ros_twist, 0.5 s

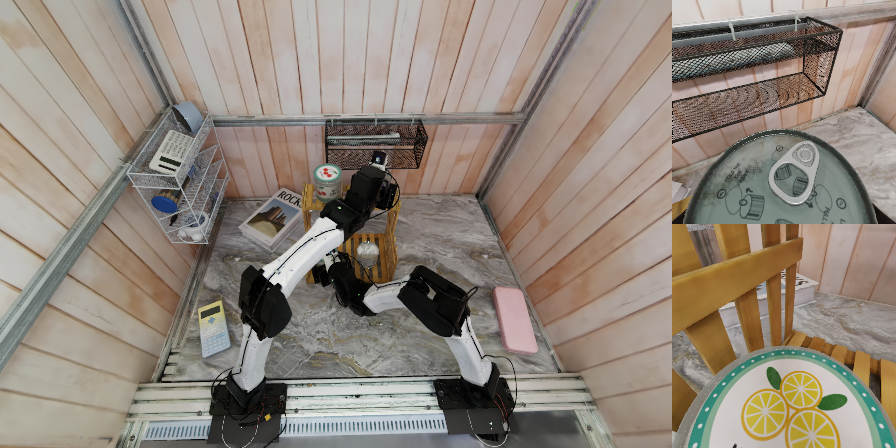R 403 97 66, 87 39 -30, 41 -91 3, 83. L 488 -64 335, 87 -37 -32, -40 -92 -2, 73. Camera -114 67 890, 63 -1 -78, -2 -100 -1

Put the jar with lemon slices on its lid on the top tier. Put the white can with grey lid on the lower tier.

right_twist: {linear: {x: 0.000, y: -0.001, z: -0.001}, angular: {x: 0.00, y: 0.00, z: 0.00}}
right_gripper: {position: 0.044}
left_twist: {linear: {x: 0.000, y: 0.000, z: 0.000}, angular: {x: 0.00, y: 0.00, z: 0.00}}
left_gripper: {position: 0.044}
